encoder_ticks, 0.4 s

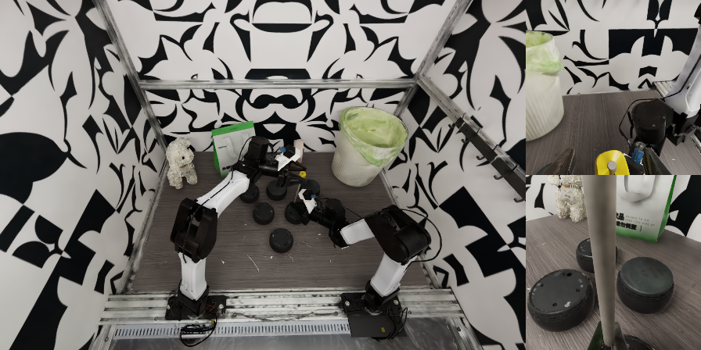R joints 25 104 30 59 -24 -7, 358 -58 99, 61 75 -24, 77 -63 0, 5. L joints -28 110 92 -2 67 20, 357 -65 295, -13 -98 -15, -99 13 -1, 54. Camera -129 98 898, 63 -3 -78, -2 -100 2
2331,3231,2394,2714,1772,1973,5,1730,3298,3095,2025,2807,2276,54

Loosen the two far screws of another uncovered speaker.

2330,3229,2394,2712,1771,1972,0,1729,3295,3092,2029,2803,2271,11
